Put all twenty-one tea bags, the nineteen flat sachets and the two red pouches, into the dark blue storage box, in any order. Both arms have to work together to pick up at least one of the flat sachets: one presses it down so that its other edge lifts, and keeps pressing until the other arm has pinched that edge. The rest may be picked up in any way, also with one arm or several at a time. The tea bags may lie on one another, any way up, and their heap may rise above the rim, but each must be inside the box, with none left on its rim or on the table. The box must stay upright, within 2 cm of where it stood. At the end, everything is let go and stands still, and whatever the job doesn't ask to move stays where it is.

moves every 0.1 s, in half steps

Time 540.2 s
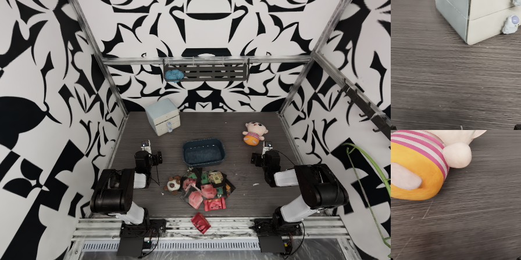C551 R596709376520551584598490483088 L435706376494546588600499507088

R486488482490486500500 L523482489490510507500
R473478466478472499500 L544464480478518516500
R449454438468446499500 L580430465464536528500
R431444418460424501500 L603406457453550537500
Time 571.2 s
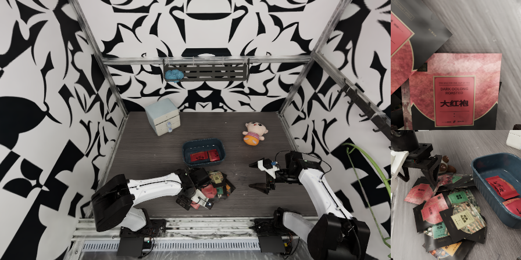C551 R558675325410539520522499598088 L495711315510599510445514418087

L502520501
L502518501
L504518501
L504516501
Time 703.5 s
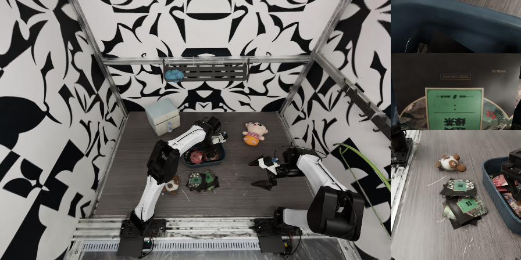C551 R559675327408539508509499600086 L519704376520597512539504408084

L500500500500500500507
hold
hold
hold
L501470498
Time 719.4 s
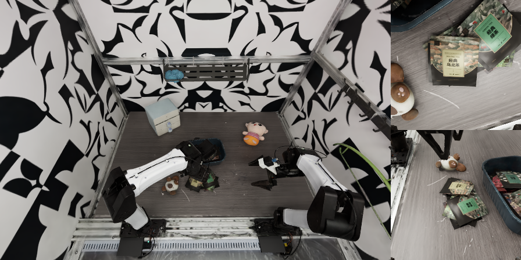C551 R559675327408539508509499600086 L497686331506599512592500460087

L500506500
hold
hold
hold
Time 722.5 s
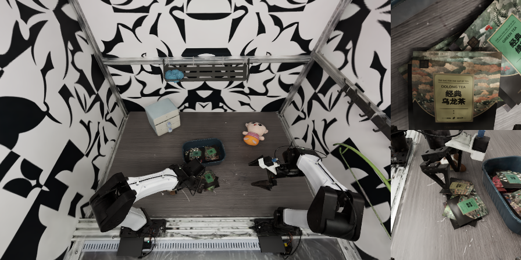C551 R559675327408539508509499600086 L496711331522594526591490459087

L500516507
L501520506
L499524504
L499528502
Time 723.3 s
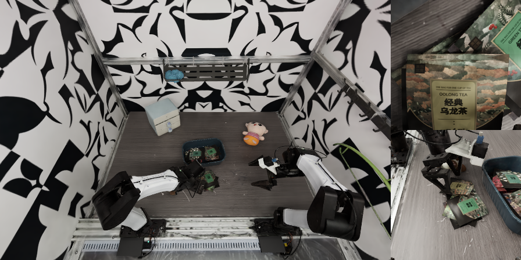C551 R559675327408539508509499600086 L497715331524593527590489458087

L502526501
L500526500
L498526499
L498526499
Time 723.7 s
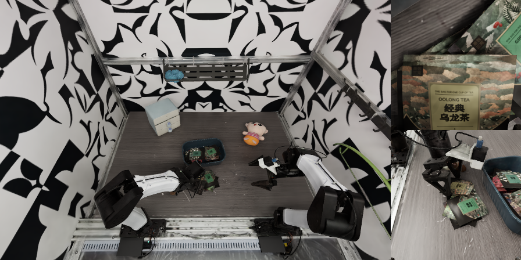C551 R559675327408539508509499600086 L497717331524593527590489458087

L498526496
L498526496
L498520496
L497518498
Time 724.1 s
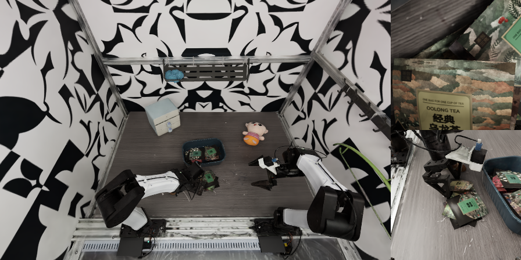C551 R559675327408539508509499600086 L497719331524593527590489458087

L497516498496496502495
L495516496495496504495
L495516496495496504495
L495516496495498504495
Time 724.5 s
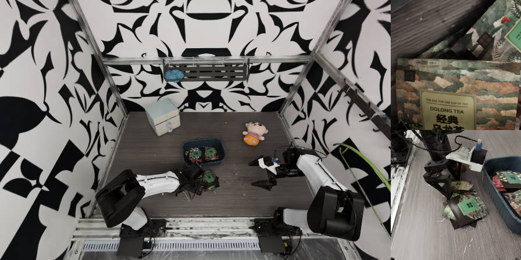C551 R559675327408539508509499600086 L497719332524593528590489458082

L495514496495498504495
L496510495496498502495
L496510495496498502495
L496510495496498502495
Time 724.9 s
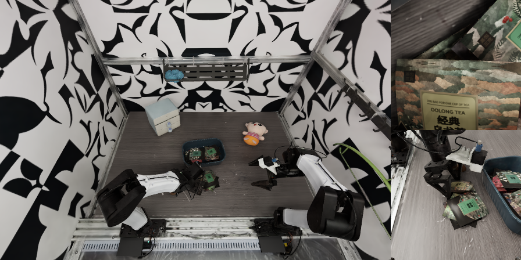C551 R559675327408539508509499600086 L497719332524593528590490458080

L496510495496498502509
L496510495
L496510495
L496510495
L496510495
L496510495
L496510495
L496510495
L495490484
L496470472
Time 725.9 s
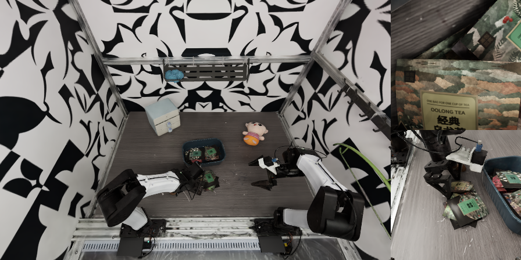C551 R559675327408539508509499600086 L497719331523593527590490458080

L490438473
L490408480
L503376510498490499500
L513362527498484499500
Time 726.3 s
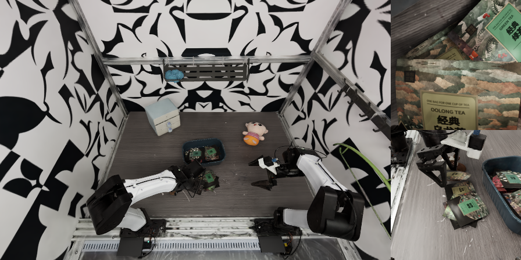C551 R559675327408539508509499600086 L496710329523594526591489459080

L530356554496472499500
L539358573492462501500
L555402607486450505500
L564446629485442507500
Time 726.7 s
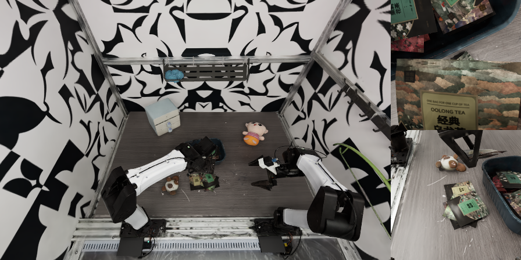C551 R559675327408539508509499600086 L510686345523593528596484475080

L570486638485440507500
L572498642486442505500
L564506626490448503500
L555514612496452502500
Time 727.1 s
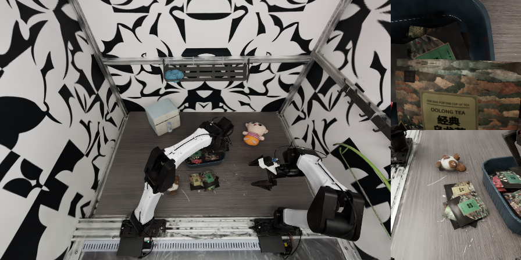C551 R559675327408539508509499600086 L527688369516595528599483502080

L518548560496466505500
L494574525495478506500
L478572503495488506500
L487554511500492503500
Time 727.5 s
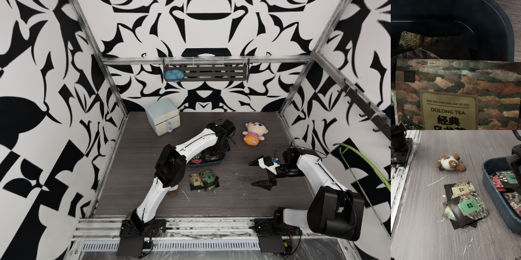C551 R559675327408539508509499600086 L527700372509597524599488512080

L499518519507494498500
L500500520508494496500
L498494516507496498500
L495494511506496499500
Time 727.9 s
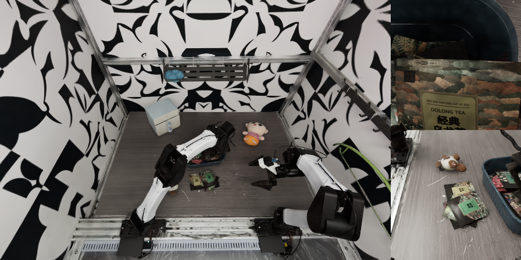C551 R559675327408539508509499600086 L528702373510596526598486512081

L493492510504496501500
L491490509
L491488509
L492488507
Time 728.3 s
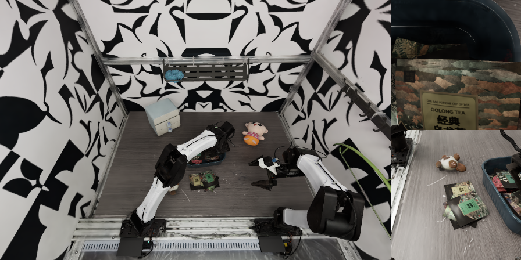C551 R559675327408539508509499600086 L528703374510596527598487513081

L495490504
L499490502
L500490500
L500490500
L501490498
L501490498
L501490498
L503490500
L502490501
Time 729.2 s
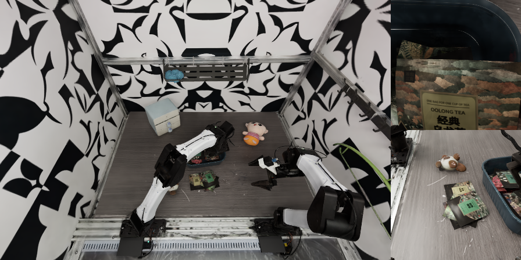C551 R559675327408539508509499600086 L527702374509596527598487514081

L502492501
L502494501
L502496501
hold
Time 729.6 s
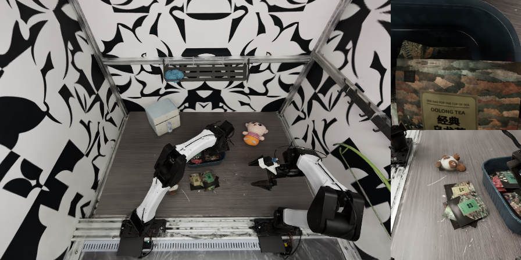C551 R559675327408539508509499600086 L527702374509596527598487514081

hold
hold
L502500501500500500514
L502500501500500500507
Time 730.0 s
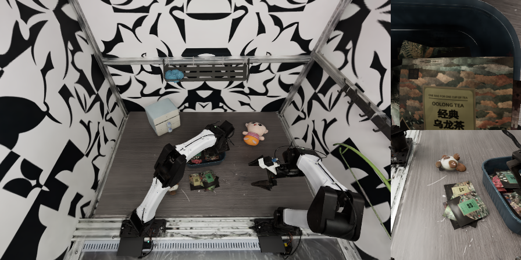C551 R559675327408539508509499600086 L527701374509596528598487514085

L502500501500500500505
hold
L501504498
L500504500
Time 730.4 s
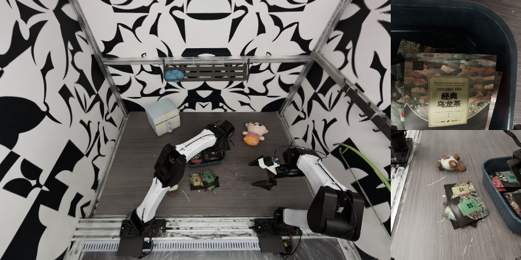C551 R559675327408539508509499600086 L527701374510596528598486514087

L501468496
L499434492
L486432431491492506500
L467456365481482513500
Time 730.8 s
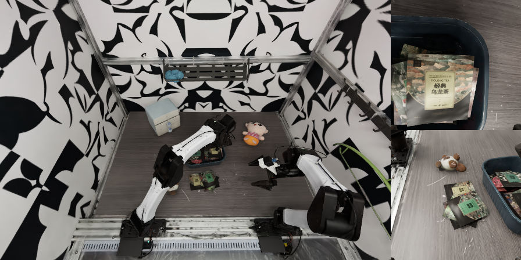C551 R559675327408539508509499600086 L528691375513594531597482515087

L448494306469476522500
L450506283466472522500
L458512321473474520500
L459516363477472518500
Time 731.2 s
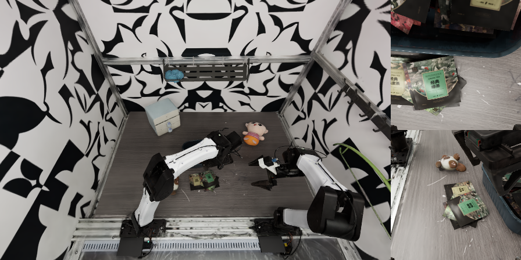C551 R559675327408539508509499600086 L523687343502598518597494525087

L469518420485478514500
L475520457489484512500
L480518476491490509500
L483518483492494507500
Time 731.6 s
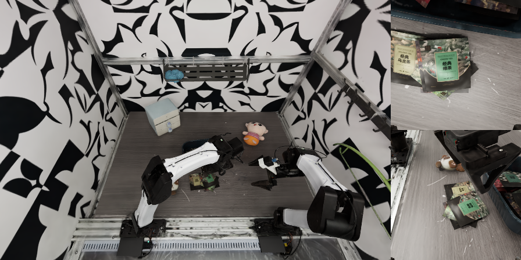C551 R559675327408539508509499600086 L521687337498599516595497532087

L483518483492496507500
L485516484492498507500
L489512485494500505500
L494506491
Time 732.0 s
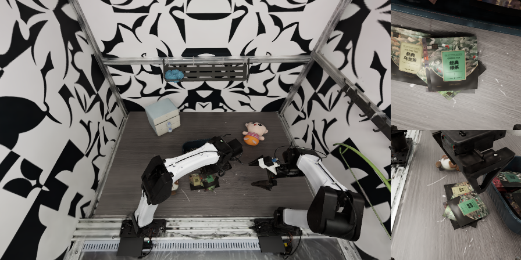C551 R559675327408539508509499600086 L519689336495599514594500534087

L496504492
L498500496
hold
hold
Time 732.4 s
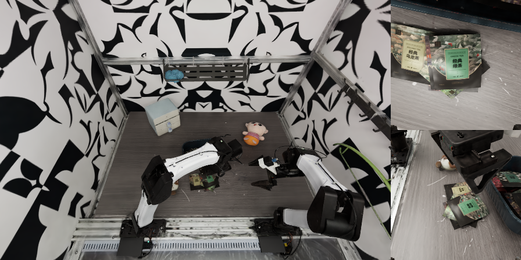C551 R559675327408539508509499600086 L519689335495599512594501534087

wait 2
L501522508502500507500
L501544516506500512500
L503578527511500523500
L503610537514498532500
L507616538514498532500
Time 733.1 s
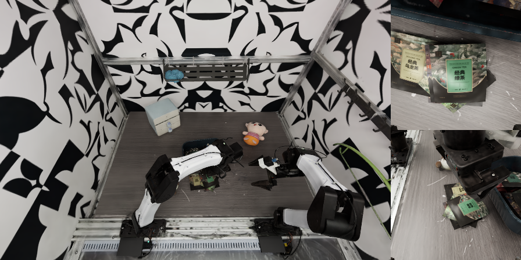C551 R559675327408539508509499600086 L518697337486598514594508534087

L505602534513500529500
L502570528513500519500
L498550523512500511500
L496542519510498507500
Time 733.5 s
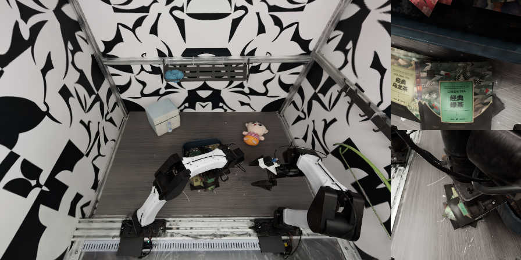C551 R559675327408539508509499600086 L518706340479596517593514535087

L493544517507498508500
L495534516505498506500
L497530515505500506500
L498526513504500508500
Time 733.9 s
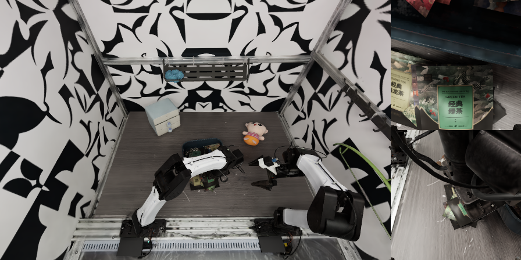C551 R559675327408539508509499600086 L518708340479596518593513536087

L497526510504500508500
L496524509504500508500
L496524509504500508500
L496524509502500507500
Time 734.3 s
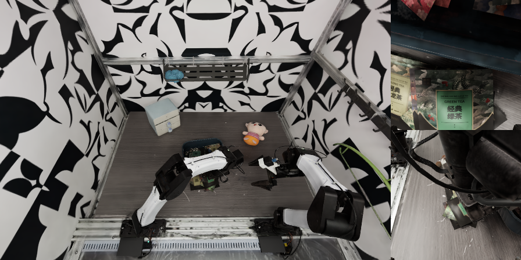C551 R559675327408539508509499600086 L518709341478596519592514536087

L496518505
L498508503
hold
hold
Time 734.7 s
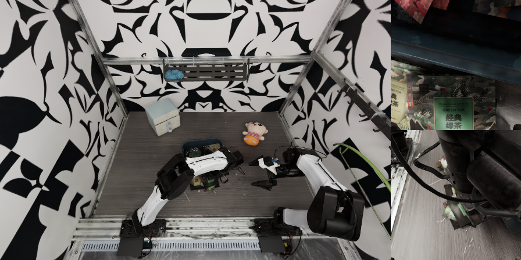C551 R559675327408539508509499600086 L518711342476595520592516536087

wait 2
L497504500
L495510504
L495514504
L496514505
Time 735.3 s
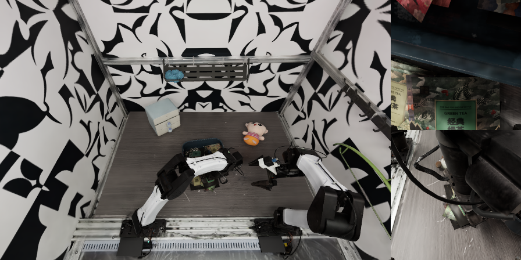C551 R559675327408539508509499600086 L517713341476595520592516536087

L496514505
L496516505
L496516505
L498514506
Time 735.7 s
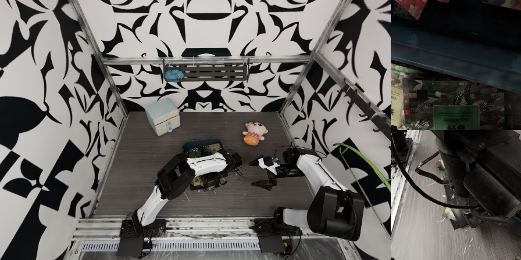C551 R559675327408539508509499600086 L517715341476595520592516536087

L498514506
L496514505
L496514505
L495516504
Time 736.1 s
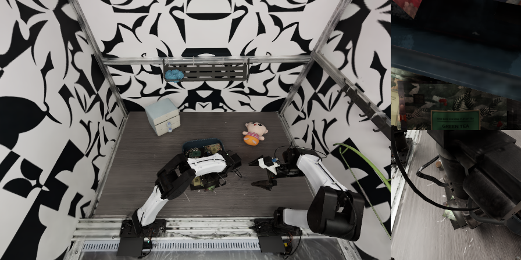C551 R559675327408539508509499600086 L516717341476595520592516536087

L493516502
L492516501
L490518500
L490520497
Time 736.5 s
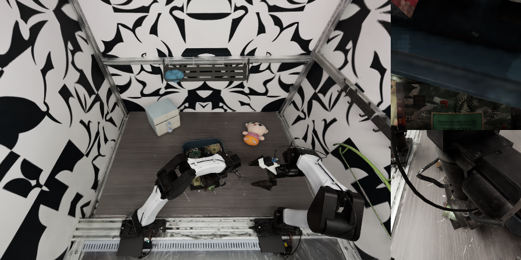C551 R559675327408539508509499600086 L516718341477595521592515536087

L490518497
L488518499
L490518497498500503495
L490516497498500503495
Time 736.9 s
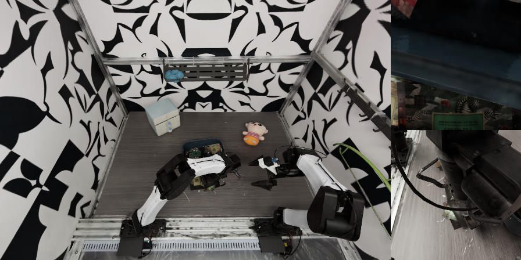C551 R559675327408539508509499600086 L516718341478595521592514536086

L488516496496500505495
L486516495496500505495
L486516495495500506495
L485516494494500505495
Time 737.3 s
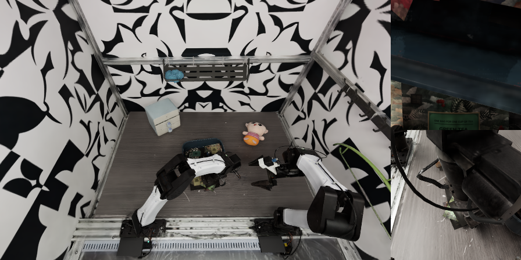C551 R559675327408539508509499600086 L517718342479595522592512536078

L483516493494500505495
L483516493494500505495
L481516491492500507495
L481516491492500507509
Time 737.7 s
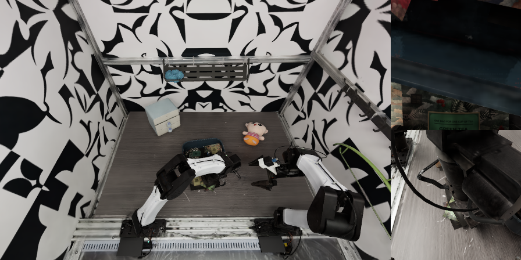C551 R559675327408539508509499600086 L517718342479595522593512536076

L481516491492500507500
L481516491492500507500
L481516491492500507500
L481516491492500507500
L481516491492500507500
L481516491492500507500
L481516491492500507500
L481516491492500507500
L491498481492500507500
L502482470492500507500
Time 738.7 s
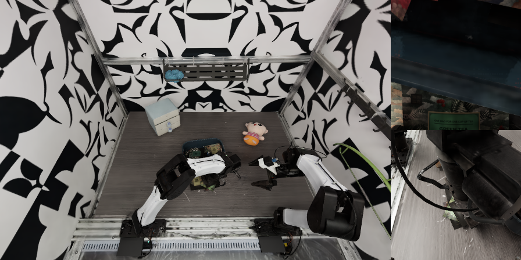C551 R559675327408539508509499600086 L517718342479595522592512536077

L509456467492500507500
L516432472494500505500
L522400484
L518380493
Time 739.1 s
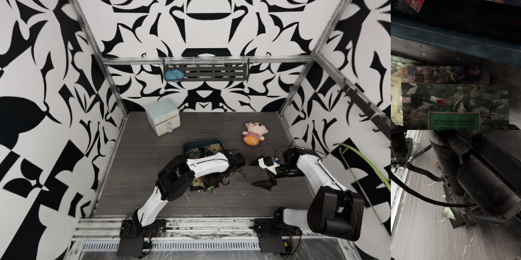C551 R559675327408539508509499600086 L520709340477595521592514536077

L495358511497498498500
L475344524498498496500
L443374568498498493500
L415406614498498489500
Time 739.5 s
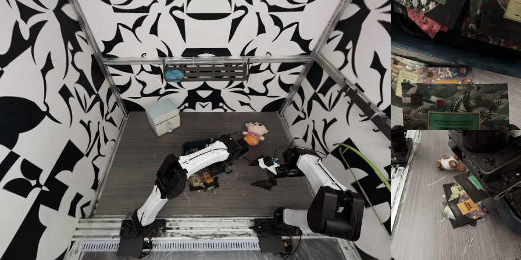C551 R559675327408539508509499600086 L518691348480595522591511539077

L399442642499500487500
L406454652501506481500
L445480623507512478500
L477508600508516476500
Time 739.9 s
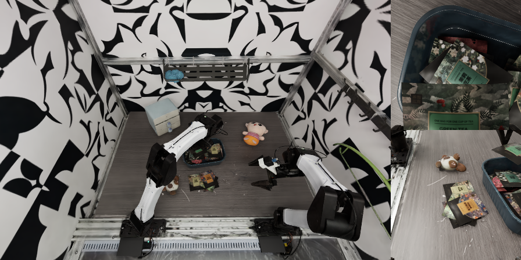C551 R559675327408539508509499600086 L500689369480596519589509546077

L503546557506516482500
L523568527505518484500
L529562514505514486500
L531540518509510484500
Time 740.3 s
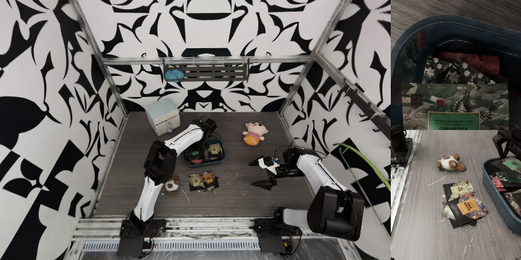C551 R559675327408539508509499600086 L496702373482597517590510542077

L535504523513508482500
L530490520512506484500
L527482514508506486500
L525478510507506488500
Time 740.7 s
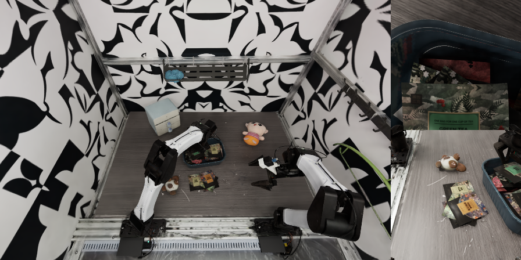C551 R559675327408539508509499600086 L498705375484597520591506541077

L521478508505506489500
L520478507505506489500
L518478506504506491500
L514478505505504494500
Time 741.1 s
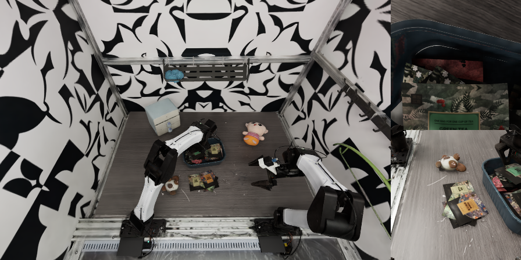C551 R559675327408539508509499600086 L499705376487597521592504540077

L509478504505502494500
L509478504505500496500
L506482505
L505488504
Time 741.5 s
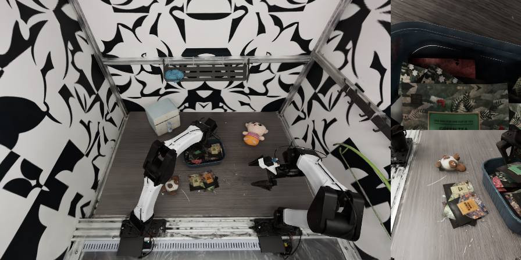C551 R559675327408539508509499600086 L501703376490597523592501539077

hold
hold
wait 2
L497502498
L497502498
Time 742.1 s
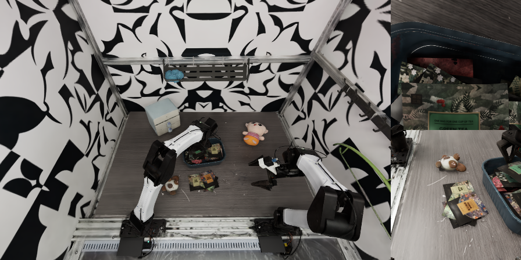C551 R559675327408539508509499600086 L501702376490597523592501539077

hold
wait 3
L497502500500500500514
L497502500500500500511
L497502500500500500507
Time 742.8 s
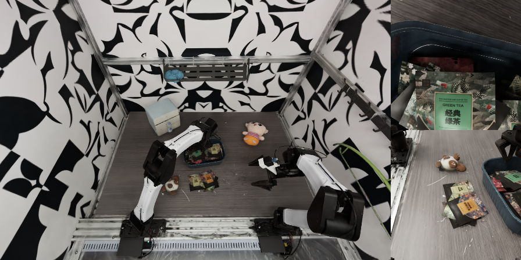C551 R559675327408539508509499600086 L501702376490597523592501539087

hold
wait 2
L497474500
L498446499
L518428459496504499500
